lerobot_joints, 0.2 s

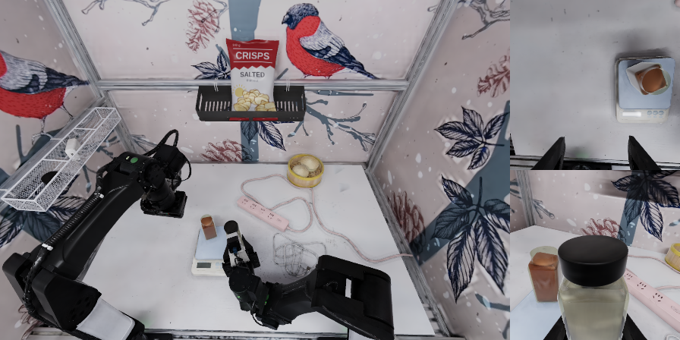R joints 72 104 37 56 56 1, 256 34 135, 95 28 -12, 30 -95 12, 43. L joints -20 91 98 -86 -8 -16, 295 223 230, 21 8 -97, -5 -99 -9, 56. Camera -88 -37 802, 70 2 -71, 2 -100 -1
{"right_j1.pos": 72.0, "right_j2.pos": 103.9, "right_j3.pos": 36.7, "right_j4.pos": 56.0, "right_j5.pos": 55.5, "right_j6.pos": 1.5, "right_grip.pos": 45, "left_j1.pos": -19.9, "left_j2.pos": 90.9, "left_j3.pos": 98.0, "left_j4.pos": -86.3, "left_j5.pos": -8.1, "left_j6.pos": -16.1, "left_grip.pos": 59}

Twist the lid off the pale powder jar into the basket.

{"right_j1.pos": 74.1, "right_j2.pos": 112.6, "right_j3.pos": 45.6, "right_j4.pos": 61.2, "right_j5.pos": 59.4, "right_j6.pos": 2.8, "right_grip.pos": 0, "left_j1.pos": -25.1, "left_j2.pos": 91.2, "left_j3.pos": 95.4, "left_j4.pos": -86.1, "left_j5.pos": -2.7, "left_j6.pos": -10.5, "left_grip.pos": 60}
